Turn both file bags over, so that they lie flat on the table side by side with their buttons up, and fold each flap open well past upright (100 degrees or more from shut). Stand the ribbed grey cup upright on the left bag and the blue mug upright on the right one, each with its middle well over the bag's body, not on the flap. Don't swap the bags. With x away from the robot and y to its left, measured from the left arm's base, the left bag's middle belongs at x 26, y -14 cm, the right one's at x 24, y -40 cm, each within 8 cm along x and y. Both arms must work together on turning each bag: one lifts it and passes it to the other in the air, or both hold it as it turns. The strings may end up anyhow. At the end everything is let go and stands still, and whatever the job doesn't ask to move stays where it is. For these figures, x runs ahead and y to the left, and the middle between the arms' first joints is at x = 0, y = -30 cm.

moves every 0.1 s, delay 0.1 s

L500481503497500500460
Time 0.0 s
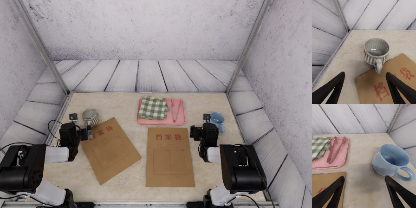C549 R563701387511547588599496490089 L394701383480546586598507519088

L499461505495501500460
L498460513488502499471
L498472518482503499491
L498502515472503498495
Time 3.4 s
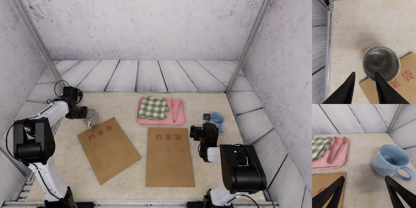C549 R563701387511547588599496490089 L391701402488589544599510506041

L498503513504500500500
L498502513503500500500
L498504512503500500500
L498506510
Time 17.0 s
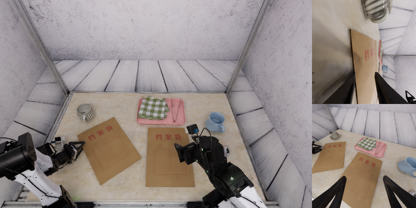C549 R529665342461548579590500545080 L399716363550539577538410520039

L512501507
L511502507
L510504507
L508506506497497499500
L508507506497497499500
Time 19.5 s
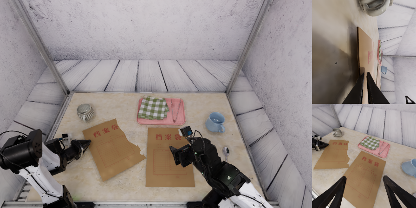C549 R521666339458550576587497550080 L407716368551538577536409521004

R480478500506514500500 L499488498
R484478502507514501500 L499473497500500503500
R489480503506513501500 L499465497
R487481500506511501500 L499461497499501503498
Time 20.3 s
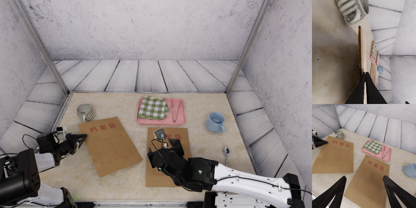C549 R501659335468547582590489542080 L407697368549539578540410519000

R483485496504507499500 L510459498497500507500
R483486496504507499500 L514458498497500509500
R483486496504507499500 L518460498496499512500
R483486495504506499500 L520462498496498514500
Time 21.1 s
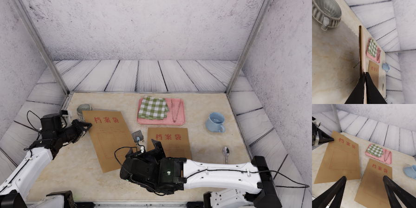C549 R483653330474544586592485536080 L421673369540554574564426519000

R484487495504505497500 L512459499499494518500
R484488495505505496500 L512459498500494517500
R484489495505505496500 L511458499500494517500
R483488495505505496500 L510461500499493518500
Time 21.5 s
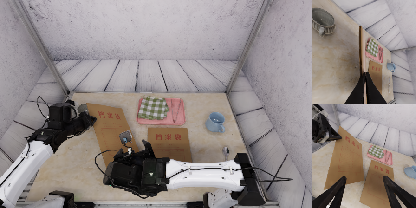C549 R475651328476542587593483533080 L429661369530560574577439518000

R484489494505505495500 L510462500498493518500
R484488494505505495500 L509461499499493518500
R484489494505505494500 L508460498499493518500
R485489495505504494500 L507461497500493517500
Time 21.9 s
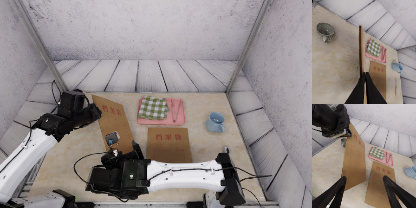C549 R466648326479541589593481530080 L438650370519566573587455518000

R485490495505504494500 L507461497500493518500
R485489494506504494500 L506461496500493518500
R485489494506504493500 L506462496500493518500
R494493496505503493500 L497474495500493512500
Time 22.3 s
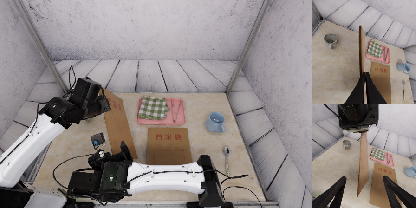C549 R457645324482540590594480528080 L446638371507567573594471517000

R504496499505503493500 L488486494499492507500
R509503515504502494500 L483495493499492503500
R505506527504502495500 L486493495500493501500
R503507528504501496500 L491491498502495499500
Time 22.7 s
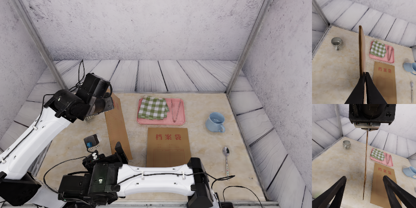C549 R456646324484539591594476526080 L446637370501570572596479519000

R502500529503500499500 L492489499503495497500
R500494523503499501500 L495490500503496497500
R499493519502498502500 L496492499502497497500
R499494516 L497493499502498498500
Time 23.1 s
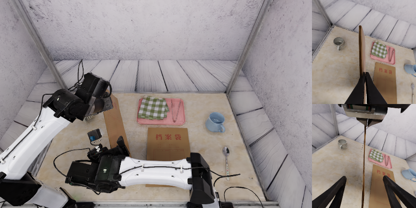C549 R456651333487538592593473524080 L445635370499569572595479522000

R500496514 L498496499
R501495512 L498497499
R502494510 L498498499
R503494509 L499498499
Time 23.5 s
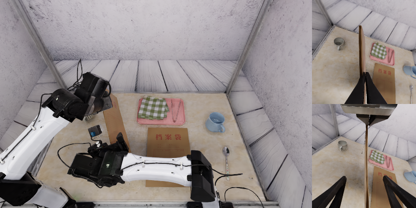C549 R454653338486537592593474525080 L444635370498568573595478523000

R504494509
R504494509
R505495507
R505494505
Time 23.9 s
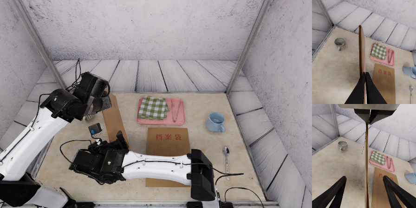C549 R453653340486537592593474525080 L444634370498568574595477524000

R506494503
R506494502
R507494501
R507494501
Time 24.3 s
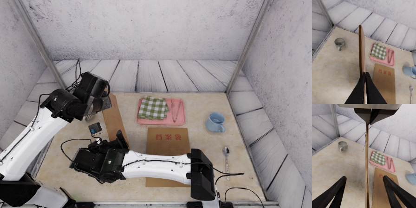C549 R453653341485537592593474526080 L444634370498568574595477524000

R506494501
R504495501
R502498500
hold
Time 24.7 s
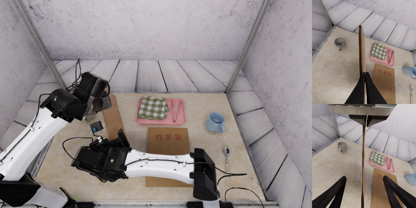C549 R455651341485537592593475525080 L444634370498568574595477524000

hold
hold
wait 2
R501501500500500499460
R500501500500500499460
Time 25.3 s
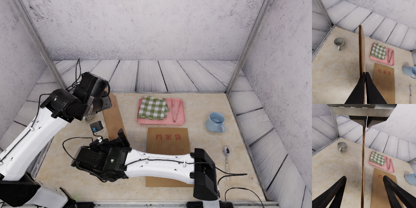C549 R455651341485537592593474525071 L444634370498568573595477523000

R500501500500500499460
R500500500500500500460
R500500500500500500468
R500500500500500500492
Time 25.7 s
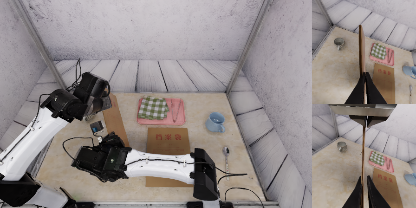C549 R455651342486537592593474525000 L444634370498568573594477524000

hold
R499501499
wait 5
L500500500499500500540
L500500500500500500540
L500500500500500500525
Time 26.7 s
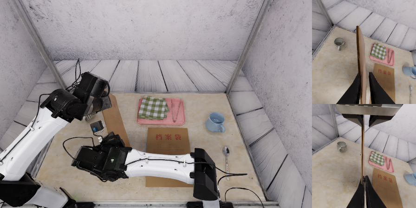C549 R455652341485538591593473526000 L444634370498568573594477523039

R500498500
R500498501
R501498501
R501498501 L499492492
R500498501 L499484484
R500498501 L496476476
R501498501 L492473472
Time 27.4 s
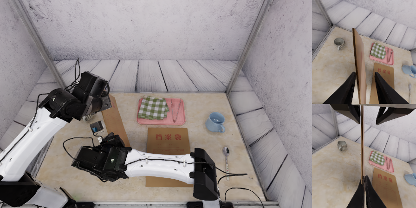C549 R455652341485538591593473526000 L445630367501567574595476521039

R500499498498501507500 L475485474499497502500
R500501494495501513500 L459497477498496503500
R500502493494501514500 L460504482498497503500
R499502491492500518500 L459510489497498503500
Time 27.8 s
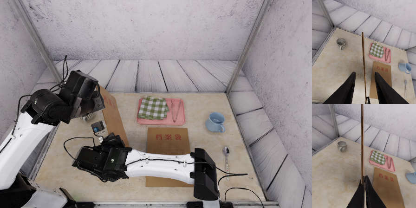C549 R456653341485539591594478525000 L437625360499566575594475523039

R496502489491500521500 L463516495496501503500
R495502489491499519500 L470518500496502503500
R493503488491499521500 L476520508497504503500
R493504487490498522500 L481521515497505502500
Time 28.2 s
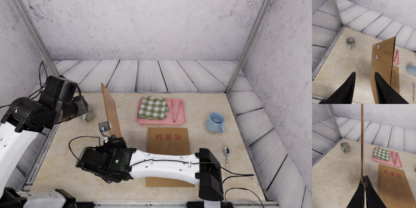C549 R456654339480542588597495524000 L424630358496569572594479526039

R494503488491498520500 L484521517497505502500
R492503487490498521500 L487523522497506503500
R491504487490498523500 L489524526498506503500
R491506487490498521500 L490522525498505503500
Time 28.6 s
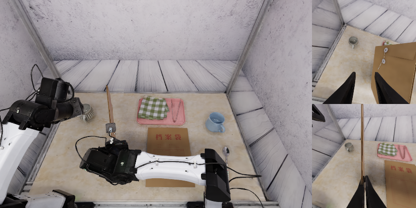C549 R457656337473545585596513523000 L417638363495572569595483526040

R491509487490498521500 L489524528498505503500
R490510486490498523500 L488527530497505503500
R491509487491498521500 L488525527497504503500
R490511486490498522500 L487527528497504503500
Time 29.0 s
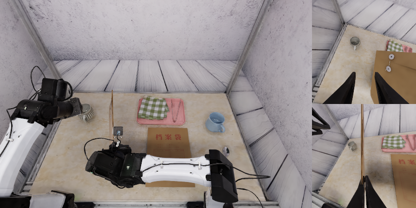C549 R457660335468547582594527521000 L412645369493574567596486525040

R488512487490498524500 L486527529497505503500
R489511487491498522500 L487525526498504503500
R488514487491497523500 L486527528497504503500
R487515486490497525500 L486528529497504504500
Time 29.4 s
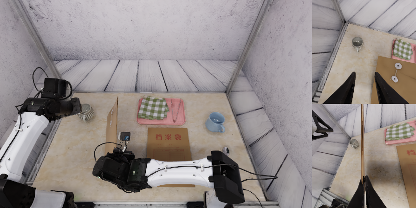C549 R457668332460548579588545517000 L407654376492577563597491523040

R488513487491497523500 L486525526497503503500
R487515487491497524500 L484529527496503503500
R485516486490498526500 L483530527496503503500
R487515487491497523500 L484527525497503503500
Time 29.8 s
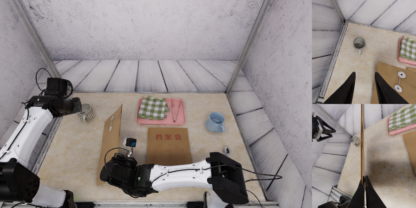C549 R458676330453546575579560512000 L401661384490579560598496521040

R486517486491497524500 L484529526497503503500
R486521485491496524500 L483530527497503503500
R487519486491497522500 L484528524497503503500
R487523486491496523500 L483530526496503503500
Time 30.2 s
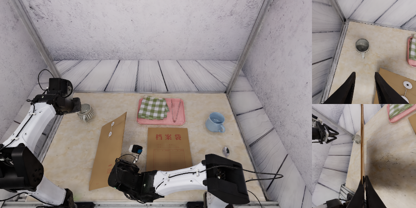C549 R458684327446543572567574506000 L395670390488582557598500520040

R487529487492496524500 L482528528497503504500
R489529488493496521500 L484523527498503503500
R490528490495496520500 L482522529498502503500
R491525490497495517500 L482519528499502503500
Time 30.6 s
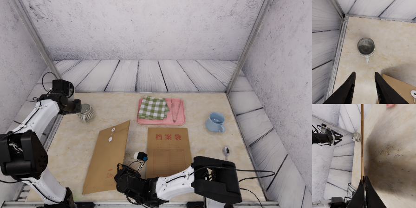C549 R458693326440538571554584501000 L391679396487584552598504517040

R494525491498495515500 L483518527499502503500
R494517492498495510500 L488514519
R495514492499495508500 L489512516500501502500
R495514492500495506500 L490509516500501502500
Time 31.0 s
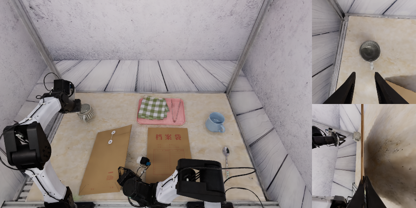C549 R459700325436531570542591499000 L387685402486585551599508515040

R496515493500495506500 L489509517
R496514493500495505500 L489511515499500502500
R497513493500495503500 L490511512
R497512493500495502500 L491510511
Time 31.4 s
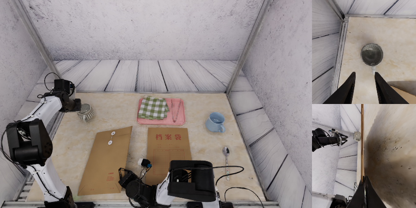C549 R459703325434527570536593499000 L385688405485585550599509514040

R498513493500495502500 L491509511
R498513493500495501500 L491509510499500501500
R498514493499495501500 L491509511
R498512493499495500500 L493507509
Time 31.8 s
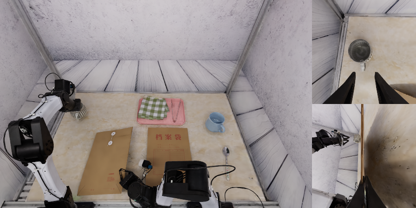C549 R459704325433524570533594499000 L383690407485585550599510513040

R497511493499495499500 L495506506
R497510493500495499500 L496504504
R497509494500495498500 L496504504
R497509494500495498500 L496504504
